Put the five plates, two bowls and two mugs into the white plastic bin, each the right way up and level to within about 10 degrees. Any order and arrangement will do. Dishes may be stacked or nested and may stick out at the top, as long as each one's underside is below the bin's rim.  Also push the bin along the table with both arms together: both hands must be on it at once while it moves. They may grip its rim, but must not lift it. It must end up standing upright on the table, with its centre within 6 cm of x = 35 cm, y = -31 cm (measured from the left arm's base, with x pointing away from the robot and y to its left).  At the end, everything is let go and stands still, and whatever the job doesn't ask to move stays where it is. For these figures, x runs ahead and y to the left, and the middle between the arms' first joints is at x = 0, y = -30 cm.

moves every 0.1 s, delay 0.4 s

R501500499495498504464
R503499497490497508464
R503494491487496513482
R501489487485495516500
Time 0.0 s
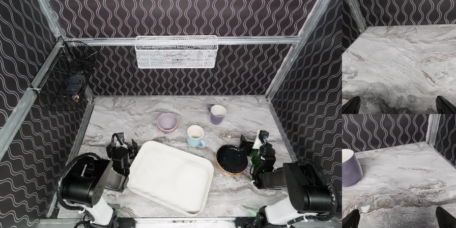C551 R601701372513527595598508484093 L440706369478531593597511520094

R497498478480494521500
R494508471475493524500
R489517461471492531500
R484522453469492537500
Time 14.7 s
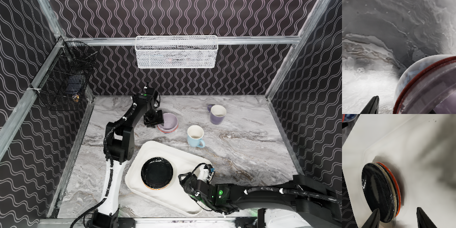C551 R517703326457569558557571458045 L484714399527596510596472510049

R500458561508468498500 L501507498
R501459564510468498500 L501503499
R509461570513470495500
R517464575514472492500
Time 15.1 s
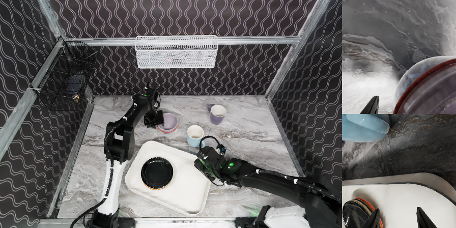C551 R537705343473584547575549455045 L485716398527596509596472510049

R521465580515473490500
R524464584517474489500
R526463588519475489500
R529462592521476488500
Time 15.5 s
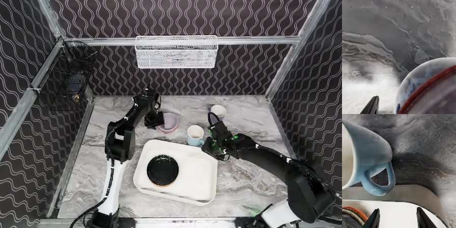C551 R547704360476591535589535470045 L485717398527596508596472510049

R532462595522477487500
R534463595523479486500
R531468589521479486500
R517466576519479490500
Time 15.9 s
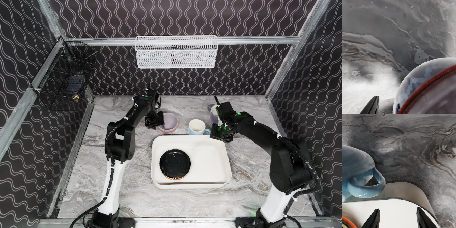C551 R559704379484595527597519488045 L485717398527596508596472510049

R508461569520481493500
R498458558520484497500
R493459550519486500500
R486460542519489504500
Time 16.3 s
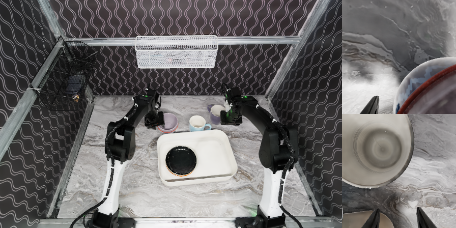C551 R578706401500596529600499502045 L485717398527596508596472510049

R482461538520492506500
R480461536520494508500
R478460536521495509500
R477460536521495509500
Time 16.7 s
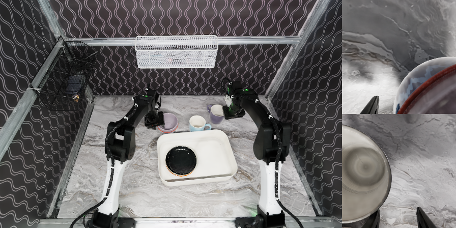C551 R582705407506596528598489514045 L485717398527596507596472511049

R477460536521495510500
R479462535520496509500
R482466532519497509500
R485472527516497507500
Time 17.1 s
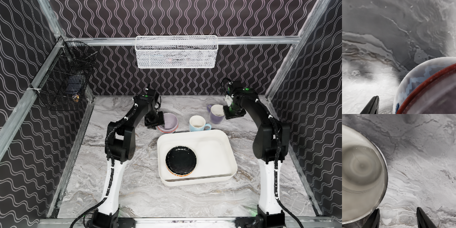C551 R583705408507596528598488515045 L485717398527596508596472510049

R488477522514498506500
R491479518511498504500
R494482514509499502500
R497488509506500501500
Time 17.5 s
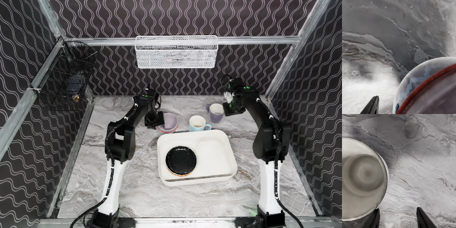C551 R580701412502594535598492516045 L485717398527596508596472510049

R500495504503500499500
R503500500
R504503499
R504504497
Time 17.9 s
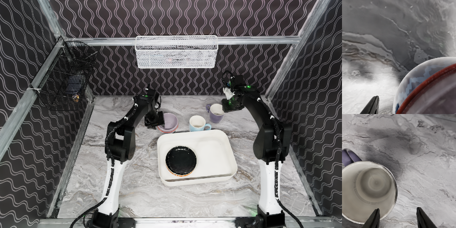C551 R577696416497590544598494518045 L485717398527596508596472510049

R503505497
R503504497
R503504497
R503504498
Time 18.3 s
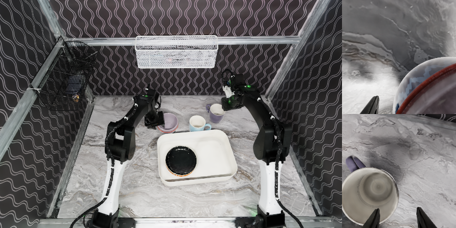C551 R577695417497589545598494518045 L485717398527596508596472510049

R503503498
R502502498
R501502498
hold
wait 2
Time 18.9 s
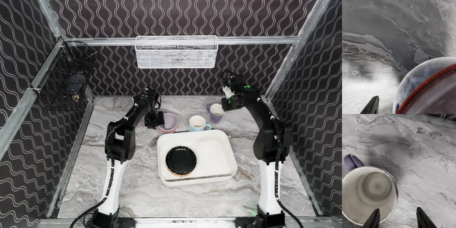C551 R578696417498589545598494518045 L485717398527596508596472510049

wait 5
R497503509503500501500 L499499500500500500460
R493506518507500502500 L500499500500500500460
R493518521505500501500 L499500500500500500471
R494530521502500501500 L495506498499500502481
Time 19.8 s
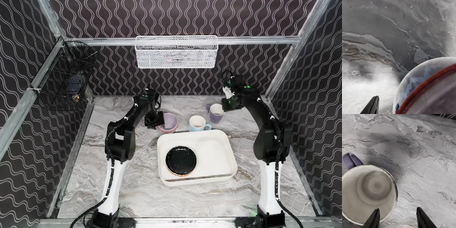C551 R578696417498589545598493518045 L485717398527596508596472510049

R495542519499500500500 L495496499500500501481
R495553518496500500500 L495486501501500501481
R495550516495500500500 L496467502505500499490
R496540515497501500500 L498447504510501498490
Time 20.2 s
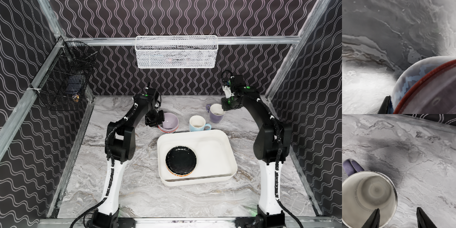C551 R577696419497587549598493517045 L486716399529595509595470510019

R496524513 L501425506516501494490
R496516510 L502404508521501492490
R496513509 L509390498524502489490
R496514508 L514388487523502488490
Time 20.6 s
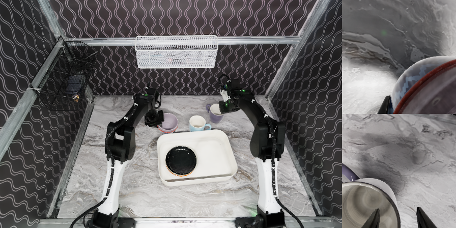C551 R577708422498590544598493518045 L485715398527596508595472511019

R496515508 L521413463515502490490
R496515508 L527440447507502492490
R497514506 L534463434501502494490
R498511503 L536471432498502494490
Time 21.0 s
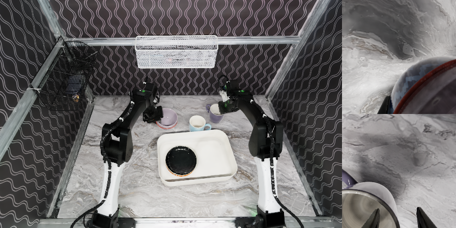C551 R577708423498589545598493518045 L484698396528594518595470508019

R499505501 L532470434499500494490
L529466436499498493490
L526471439500497493490
L526480441499497493490
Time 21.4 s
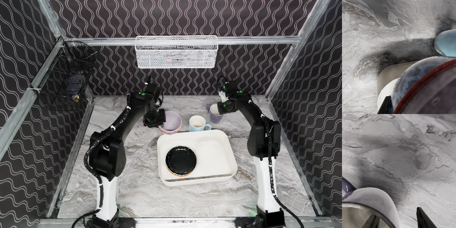C551 R576712424498590544598494517045 L492691375528595512596472506019

L519503461500497493490
L514520482503496492490
L511526501506496491490
L511523512508497489490
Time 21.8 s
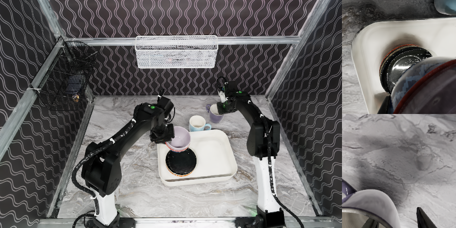C551 R576712425498589545598494517045 L499689352525597504596474506019

L516510517511498488490
L517504519511499487490
L515503516509499489490
L509505509506499492490
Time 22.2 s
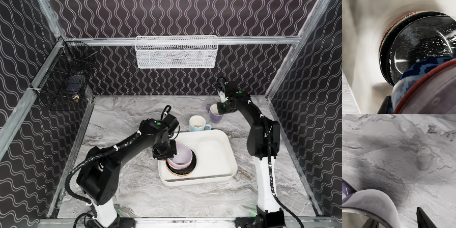C551 R576712425498589545598494517045 L499702342521598498597479509019

L505503505504499495490
L502502503502499497490
hold
hold
